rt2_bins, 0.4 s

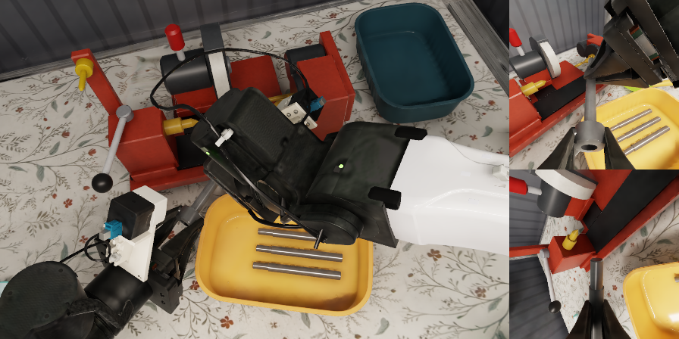R 318 -1 178, 63 33 -71, -50 -52 -69, 12. L 258 67 172, 68 -68 -29, -71 -70 -1, 28. Camera 61 -12 625, 48 -4 -88, -22 -97 -8

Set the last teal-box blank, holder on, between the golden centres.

0 127 129 128 128 128 128 255 132 124 129 121 122 129 214
